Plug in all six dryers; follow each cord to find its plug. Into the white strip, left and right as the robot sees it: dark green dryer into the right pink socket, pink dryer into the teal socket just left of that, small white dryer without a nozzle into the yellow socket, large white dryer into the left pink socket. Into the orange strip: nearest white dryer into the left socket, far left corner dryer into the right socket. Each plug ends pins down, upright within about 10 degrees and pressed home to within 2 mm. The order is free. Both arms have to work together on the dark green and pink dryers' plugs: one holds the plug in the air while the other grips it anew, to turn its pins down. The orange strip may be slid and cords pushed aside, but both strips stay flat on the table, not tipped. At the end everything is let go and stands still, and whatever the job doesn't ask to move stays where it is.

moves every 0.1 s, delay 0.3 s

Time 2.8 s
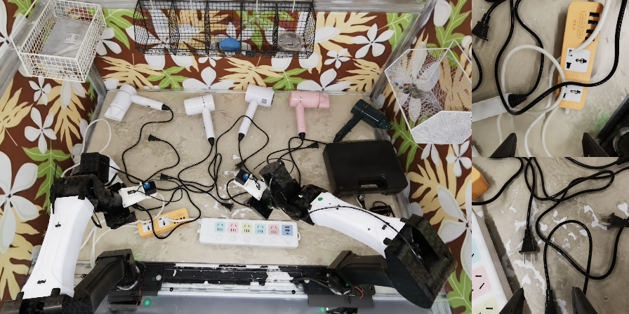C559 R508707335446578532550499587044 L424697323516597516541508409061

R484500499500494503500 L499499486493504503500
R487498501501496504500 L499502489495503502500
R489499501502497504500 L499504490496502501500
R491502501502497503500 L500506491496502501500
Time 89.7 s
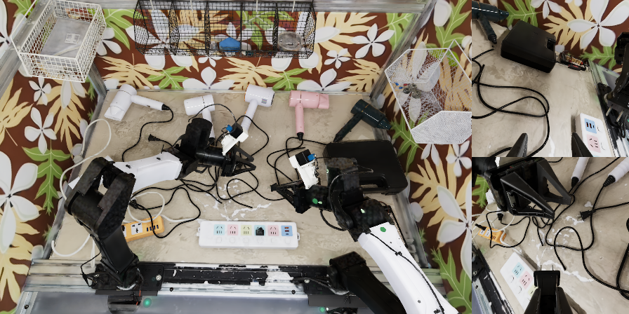C559 R528681330429557541570546555014 L512687356595532497511461409041

R513519480479517477490 L480517513504483520500
R513517481480517477490 L481515512504484520500
R513517480481517477490 L482514512505484520500
R513517479481516477490 L481514513505484520500
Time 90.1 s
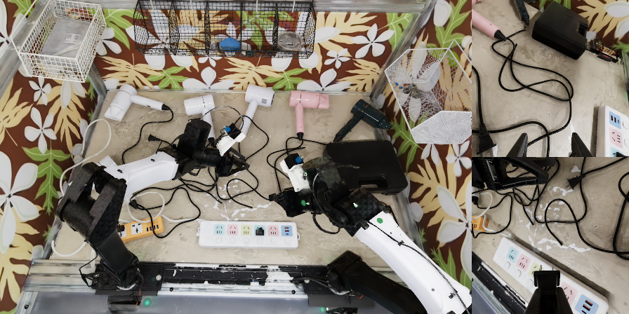C559 R526684324447578534583540538014 L506693360586549513533466412041

R514516478481516477490 L481513514506484519500
R513515478482515477490 L480512515506484519500
R513516477482515477490 L480513515506484519500
R514517476482514477490 L480514515505483519500
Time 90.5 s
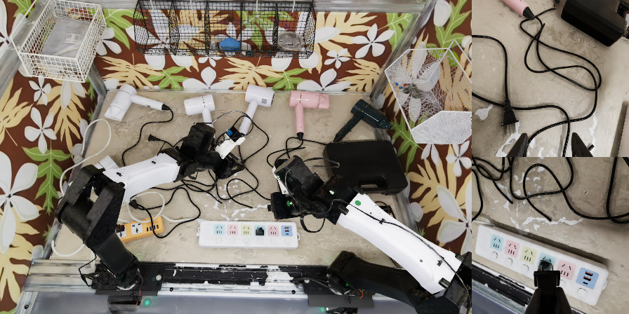C559 R525689319468592521594528521014 L502699363573564526551477417041

R515522479485512481490 L483517513504485516500
R515524483489509485490 L485519510502488513500
R515524486492506488490 L487520508501490511500
R515524487493504490490 L489519506500492509500
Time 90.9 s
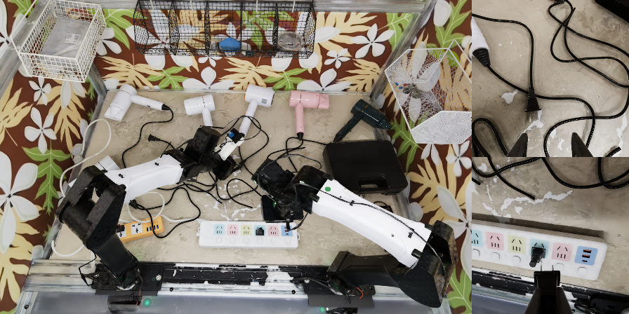C559 R524694315487599507599513506014 L498703366557572539564491424041

R513519489495502491490 L492515504500494507500
R511516491496501493490 L494515502500496505500
R510514492497500495490 L495515501500497504500
R512516493497500495490 L496516501500498503500
